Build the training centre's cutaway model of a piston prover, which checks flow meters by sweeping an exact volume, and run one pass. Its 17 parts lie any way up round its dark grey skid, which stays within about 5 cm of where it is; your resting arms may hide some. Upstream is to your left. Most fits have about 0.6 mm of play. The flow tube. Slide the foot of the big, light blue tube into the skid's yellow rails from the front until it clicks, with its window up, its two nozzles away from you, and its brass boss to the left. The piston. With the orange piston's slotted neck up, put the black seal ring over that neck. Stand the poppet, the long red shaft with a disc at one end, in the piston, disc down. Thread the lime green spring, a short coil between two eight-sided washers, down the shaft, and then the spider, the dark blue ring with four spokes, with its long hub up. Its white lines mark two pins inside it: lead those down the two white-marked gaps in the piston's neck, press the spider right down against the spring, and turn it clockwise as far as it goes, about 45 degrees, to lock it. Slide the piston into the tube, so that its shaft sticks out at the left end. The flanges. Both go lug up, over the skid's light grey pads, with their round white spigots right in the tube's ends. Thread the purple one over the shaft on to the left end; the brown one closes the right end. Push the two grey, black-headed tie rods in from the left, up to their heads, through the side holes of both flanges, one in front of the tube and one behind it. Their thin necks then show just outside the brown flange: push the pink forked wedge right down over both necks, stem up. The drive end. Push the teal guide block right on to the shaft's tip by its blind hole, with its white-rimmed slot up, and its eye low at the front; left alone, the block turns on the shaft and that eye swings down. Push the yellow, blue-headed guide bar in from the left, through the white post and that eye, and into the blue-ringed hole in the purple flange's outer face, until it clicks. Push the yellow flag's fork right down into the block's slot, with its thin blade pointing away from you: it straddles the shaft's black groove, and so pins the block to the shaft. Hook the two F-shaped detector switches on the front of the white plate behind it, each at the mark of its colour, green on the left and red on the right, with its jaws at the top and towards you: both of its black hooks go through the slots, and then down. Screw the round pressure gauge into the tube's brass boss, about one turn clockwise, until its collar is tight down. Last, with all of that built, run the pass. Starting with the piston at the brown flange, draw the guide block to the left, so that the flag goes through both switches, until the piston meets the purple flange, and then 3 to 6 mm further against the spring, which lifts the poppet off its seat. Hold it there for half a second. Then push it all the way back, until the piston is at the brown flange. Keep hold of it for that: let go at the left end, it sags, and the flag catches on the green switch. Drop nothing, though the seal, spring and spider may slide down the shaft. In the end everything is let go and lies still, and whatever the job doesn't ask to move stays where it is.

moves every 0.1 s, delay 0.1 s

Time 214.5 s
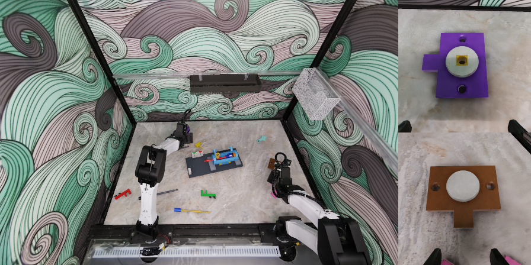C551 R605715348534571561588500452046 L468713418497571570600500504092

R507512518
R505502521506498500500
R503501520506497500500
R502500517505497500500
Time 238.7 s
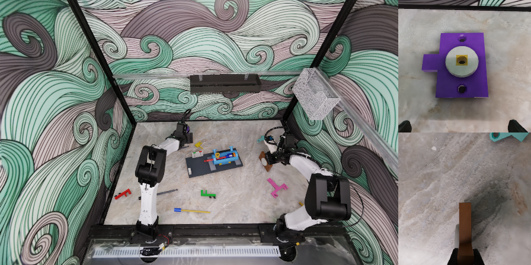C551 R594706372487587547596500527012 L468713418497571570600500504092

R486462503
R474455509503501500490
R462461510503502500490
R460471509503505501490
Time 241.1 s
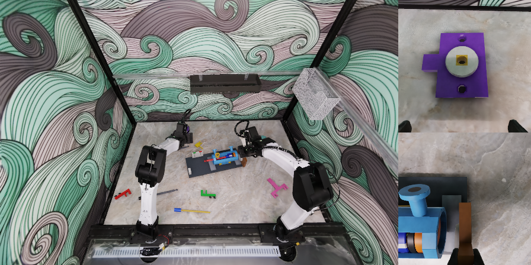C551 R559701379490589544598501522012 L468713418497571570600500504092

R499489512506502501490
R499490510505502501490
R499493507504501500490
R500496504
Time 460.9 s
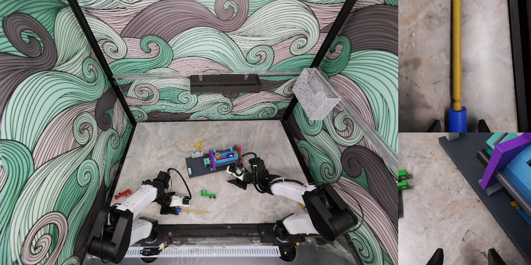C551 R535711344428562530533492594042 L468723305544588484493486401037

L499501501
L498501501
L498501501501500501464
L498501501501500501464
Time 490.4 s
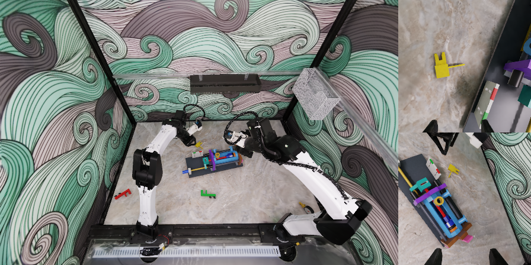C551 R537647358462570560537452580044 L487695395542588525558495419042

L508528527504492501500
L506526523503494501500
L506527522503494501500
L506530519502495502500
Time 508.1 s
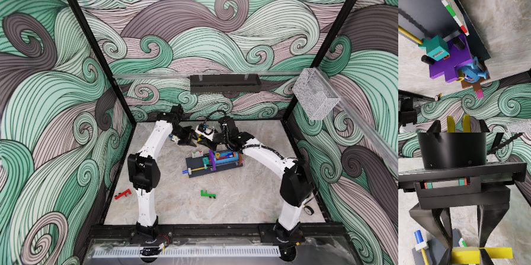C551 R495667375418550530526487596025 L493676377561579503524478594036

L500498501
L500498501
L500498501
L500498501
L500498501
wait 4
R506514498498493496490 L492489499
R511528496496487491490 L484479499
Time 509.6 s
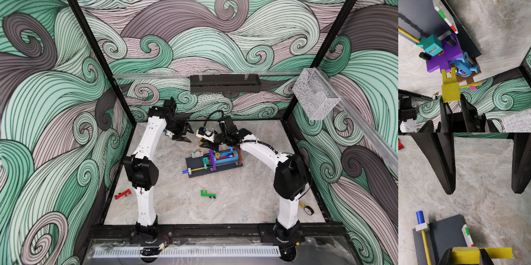C551 R498678376422560515511489599025 L485666380561579508524472593050

R518542476491474486490 L466522494509516512500
R518538475490476488490 L464524495512519513500
R515525477491483492490 L463521495515520514500
R512513480493489496490 L462515495517521514500
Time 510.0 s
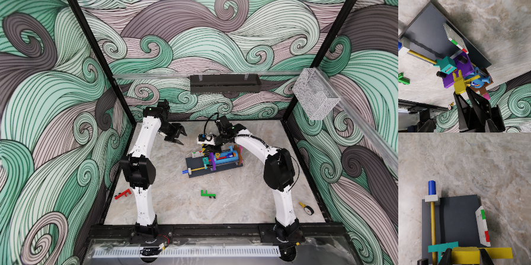C551 R501690374430571496488494599025 L475673379554584505538470587050

R508503484494493499490 L461510495519522514500
R505498488496495501490 L461506495520523514500
R504497490496496501490 L461506494519524514500
R504498491496497501490 L462508494518525514500
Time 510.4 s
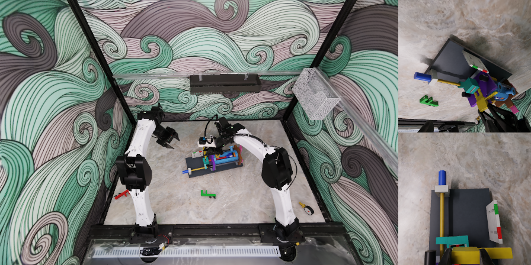C551 R503692371433573490482497598025 L463680378545589506558466574050

R503498493496498501490 L462509492516525515500
R502499496497499501490 L462510491515525515500
R501499498 L462509489514526515500
L462508489513526515500
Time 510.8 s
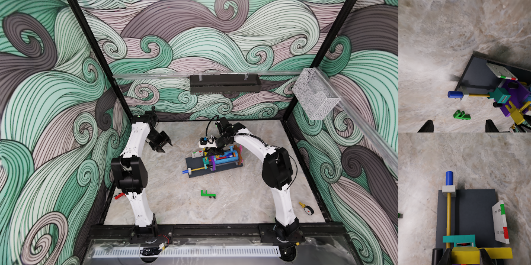C551 R504692369432572487480500598025 L451686375535594506577468555050

L462508487512527515500
L463508486511527515500
L463508484510527515500
L464508483509528515500
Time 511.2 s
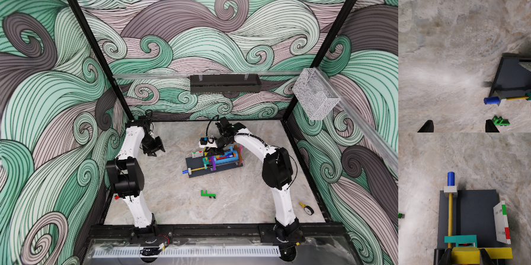C551 R504692369432572486480500598025 L440691370524597505591475533050

L464508482507528514500
L465508482506528514500
L466508480505528514500
L467509478504529514500
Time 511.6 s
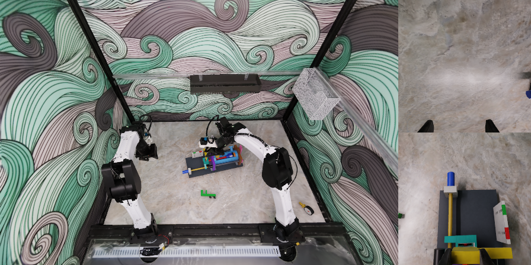C551 R504692369432572486480500598025 L429696364514599502599486508050

L468508477503529513500
L468507477502529513500
L469507476501528512500
L470508475499528512500
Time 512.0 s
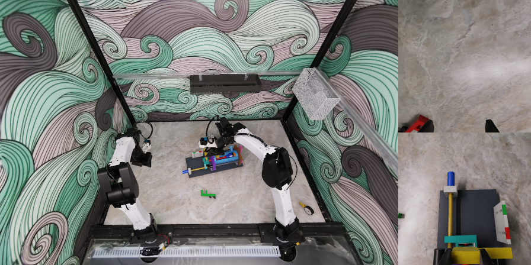C551 R504692369432572486480500598025 L420701356504600498598496482050

L471508474498528511500
L472508473497529510500
L474507471496529509500
L475507470496529509500
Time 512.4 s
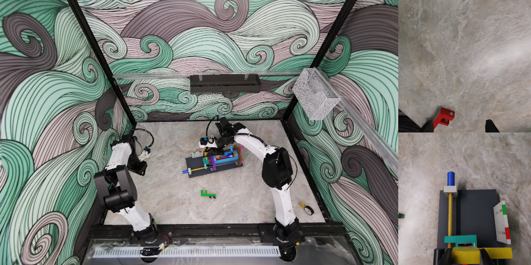C551 R504692369432572486480500598025 L412705347496600493591501458050

L483503480498521507500
L485502482497519507500
L486502484497518506500
L487503480496517505500
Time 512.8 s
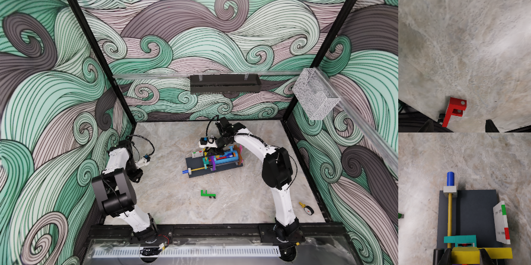C551 R504692369432572486480500598025 L407708341489599489579502439050

L490500484498512504500
L492499487499511504500
L493499488499510504500
L494500487498509503500
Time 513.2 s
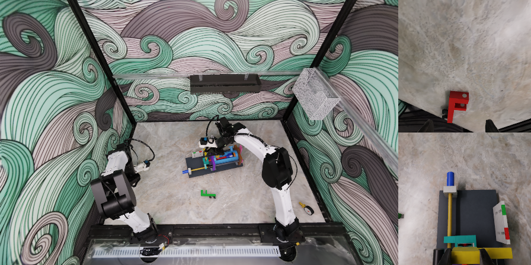C551 R504692369432572486480500598025 L404710336485598486571501430050

L494500488498508503500
L495499488498507503500
L495499488499507503500
L495499488499507503500
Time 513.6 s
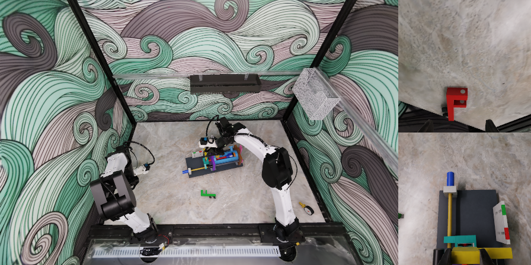C551 R504692369432572486480500598025 L402711333483597484566499425050

L496499490499505503500
L498498493500503502500
L499498495
L500498495
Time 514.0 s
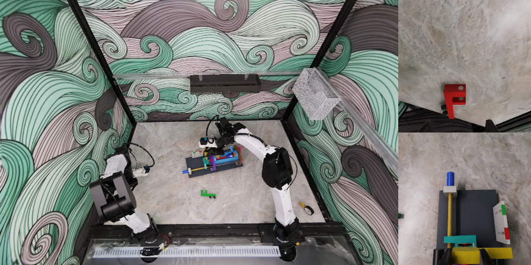C551 R504692369432572486480500598025 L401711332481597483562498422050

L500498495
L501498495
L500497496
L500498498
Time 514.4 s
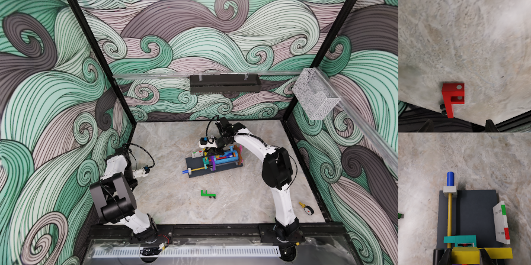C551 R504692369432572486480500598025 L401711331481597484562499421050

hold
hold
hold
hold
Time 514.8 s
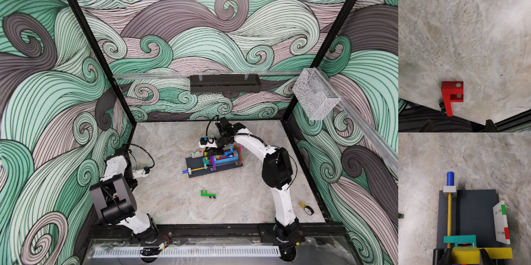C551 R504692369432572486480500598025 L401710330480597484562500421050

hold
R499503500
R497506500
R497508500
R497510499
R498512497
R499511496
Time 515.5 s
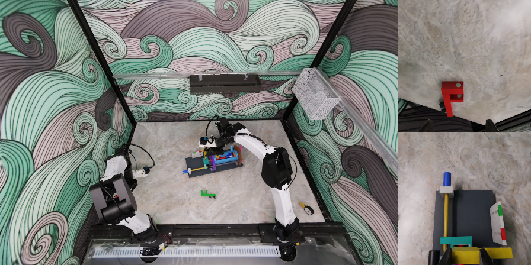C551 R503692371431572488480498598025 L401710330480597484562500421050

R500510495
R499508495
R499507495
R500507494
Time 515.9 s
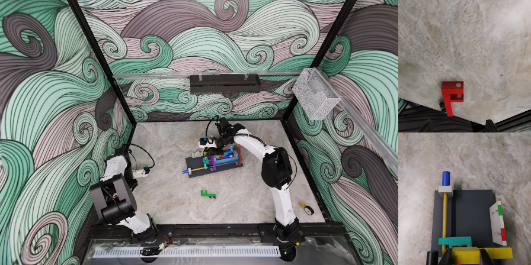C551 R503693371431572488481498598025 L401710330480597484562500421050

R500507495
R500506495
R500502497
R500501498
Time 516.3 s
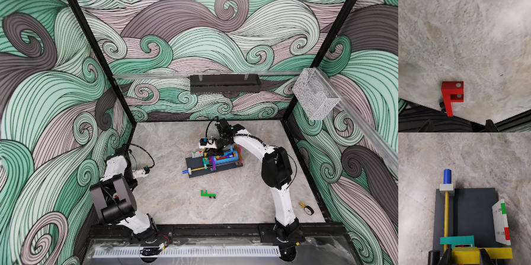C551 R504695370432572487481500598025 L401710330480597484562500421050

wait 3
R502501502499500500490
R503502504498501500490
R503503504
R501503502497500500490
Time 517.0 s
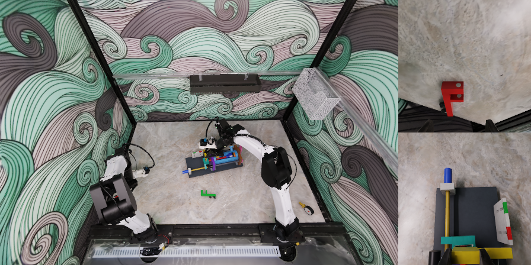C551 R504695370432572486481500598025 L401710330480597484562500421050

R502505503497500500490
R502507503
R504507503
R505504503
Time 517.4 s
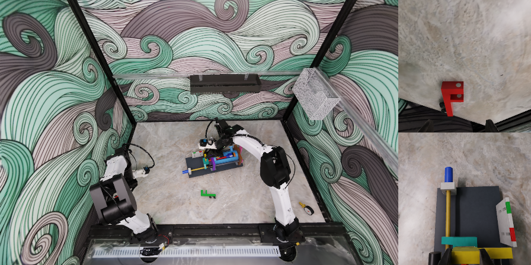C551 R503697370432572485481503598025 L401710330480597484562500421050

R506501502
R508501502
R508501502
R507502502
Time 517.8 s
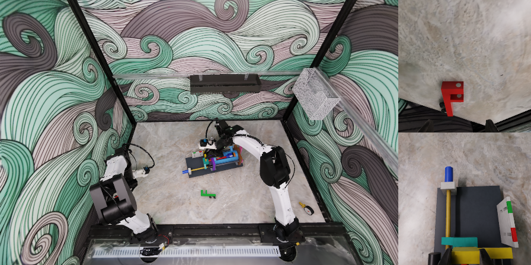C551 R503698370432571484481504598025 L401710330480597484562500421050

R508502502
R507502502
R507502502
R507502502
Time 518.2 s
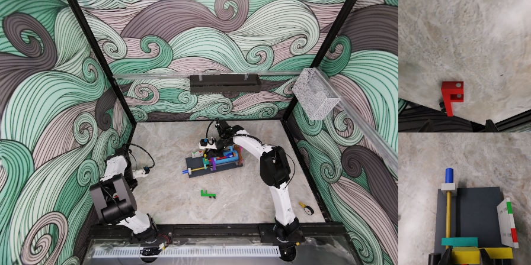C551 R503697370431570483480504598025 L401710330480597484562500421050

R507502502
R506502502
R506502502
R505502502
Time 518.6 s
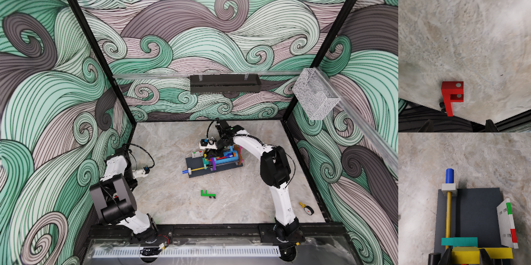C551 R504697370430570483480503598025 L401710330480597484562500421050

R505502502
R504502502
R504502502
R505501502
R505500502
R505499502
R505498502
R505498502
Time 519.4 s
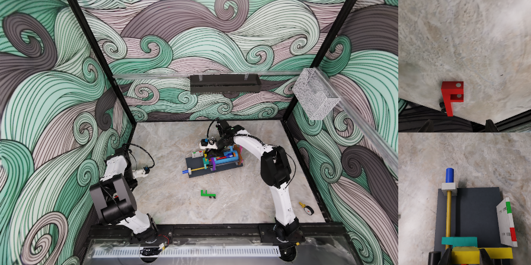C551 R504697370430570483480503598025 L401710330480597484562500421050

R504498502
R503499502
R503499502
R503499502
R503499502
R503499502
R503499502
R503499502
R503499502
R499499500500500496490
R496499499501500495490
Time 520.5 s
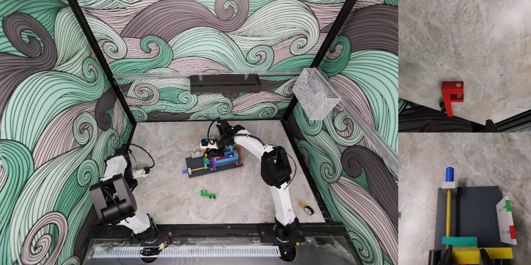C551 R505697370431570484480503598025 L401710330480597484562500421050

R494500499501500495490
R492500499501500495490
R490500500500500494490
R490501500500501494490
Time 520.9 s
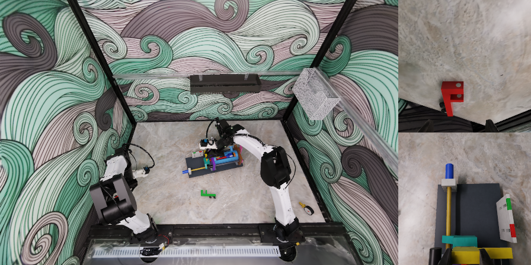C551 R505697370434574485480502598025 L401710330480597484562500421050

R490503500500501495490
R492504500500501496490
R493504501499501497490
R493504502
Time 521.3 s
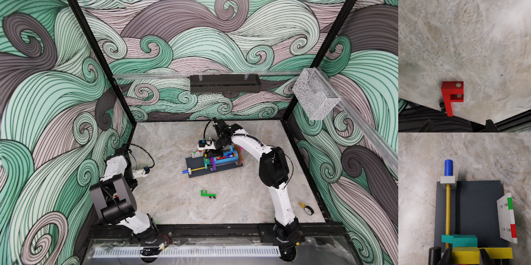C551 R504697370438577486480502598025 L401710330480597484562500421050

R493504501
R493504501
R493503501
R493504501
R493503501
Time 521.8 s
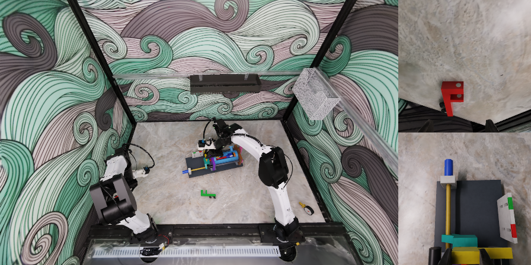C551 R504698370438577485480502598025 L401710330480597484562500421050

R494503501
R495503500
R495503500
R495503500
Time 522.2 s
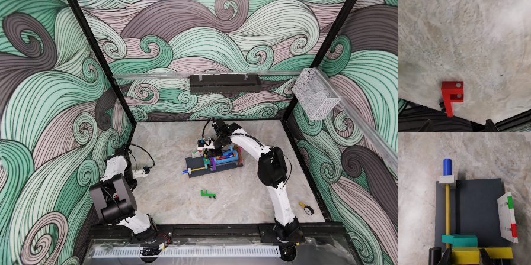C551 R504698370440578485482504598025 L401710330480597484562500421050

R496502500
R497498500
R498497500
R498497500
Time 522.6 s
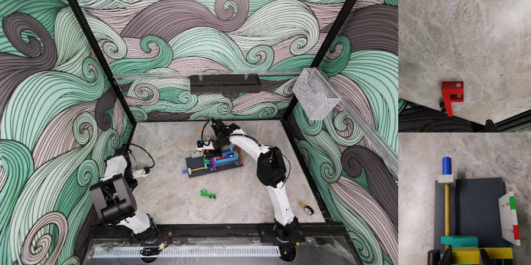C551 R503699370440579485481505598025 L401710330480597484562500421050

R498498500
R498498500
R498498500
R498498500
R499498500
R498498500
R499498500
R499498500
R499498500
R499498500
R499498500
R499498500
hold
R499498500501500500517
R499498500501500500517
R499498500501500500515
R501499497
R502500496
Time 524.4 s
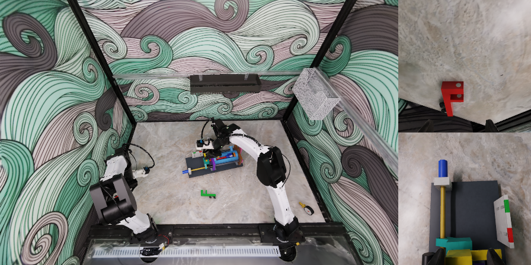C551 R502699371439578487481502598040 L401710330480597484562500421050

R503500495
R502500496
R502500496
R502499497
R501498499
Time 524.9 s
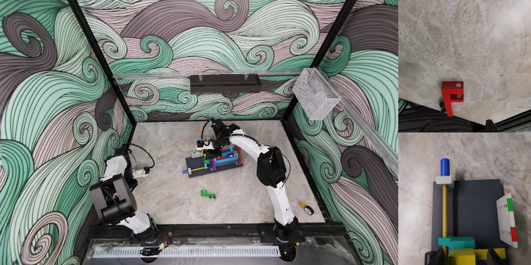C551 R503699370440578486481503598040 L401710330480597484562500421050

R501498500
R500498500
R500498501
R500498501
R500497501
R500497501
R499497500
R499497500
R499498500
R500498501
R500498501
R500498500
R500498500
R500498500
R500498500
R500498500
hold
R500487500
R500476499
R500469500500507501485
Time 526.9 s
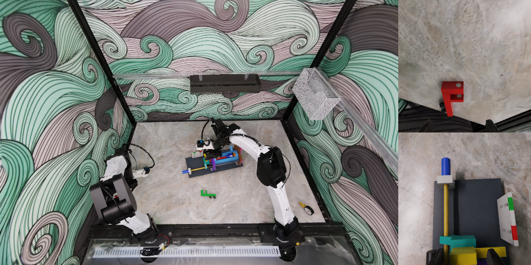C551 R503698370440579486481504598040 L401710330480597484562500421050

R500468499500514501485
R502475498499521500492
R501481500499525500500
R498488503499527500500
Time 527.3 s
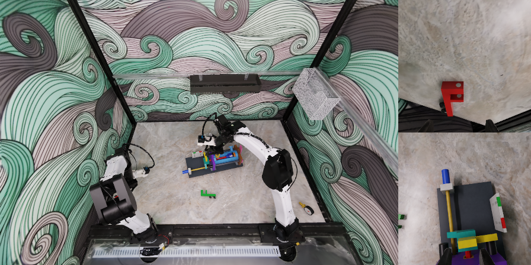C551 R505687369438579494494503600026 L401710330480597484562500421050

R496491506499528500500
R496493509500529501500
R497494510501530501500
R497495511501530502500
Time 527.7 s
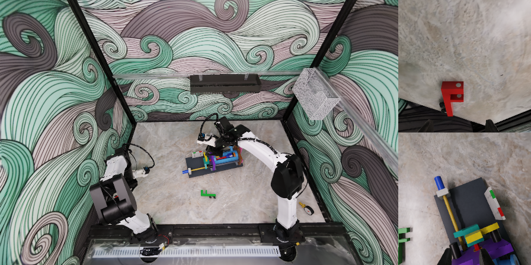C551 R505683367440580508519504598026 L401710330480597484562500421050

R497494512502530502500
R497496512502531502500
R498499511502531502500
R499501511503531502500
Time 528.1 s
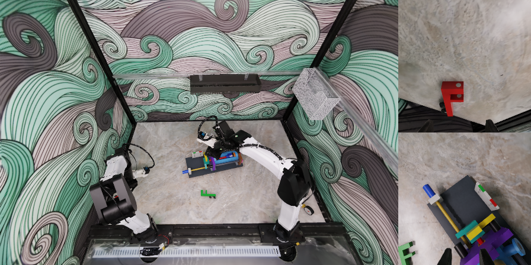C551 R505682366446581524544504590026 L401710330480597484562500421050

R500503512503531502500
R500505513503531502500
R500506513503531503500
R501508512504531503500
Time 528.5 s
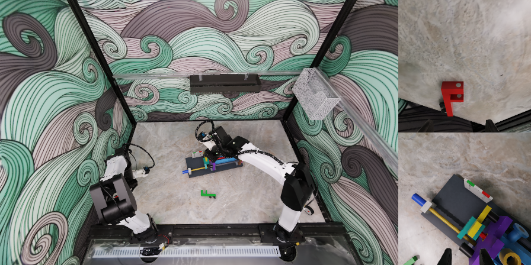C551 R505684366455581537566503575026 L401710330480597484562500421050

R502509511504531503500
R501509511504529503500
R501508511505528503500
R501511511504526502500
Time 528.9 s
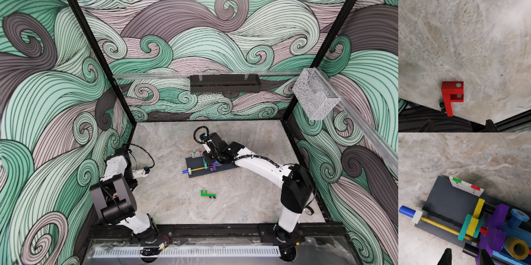C551 R505687365466581547583502556026 L401710330480597484562500421050

R502516510503524501500
R502521510503522500500
R502524510502520499500
R501524509502516499500
